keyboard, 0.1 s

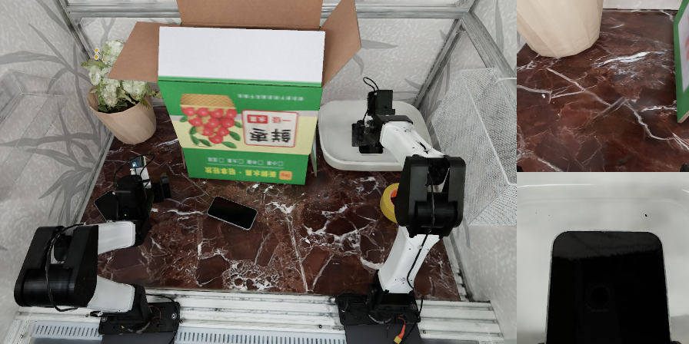R 327 753 634, 19 80 56, 98 -15 -12, 71. L -356 780 509, -17 41 90, 99 8 15, 93. Camera 878, -2 83 56, 100 3 0

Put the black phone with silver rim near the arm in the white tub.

R> d19 f11 w12 e2 x15
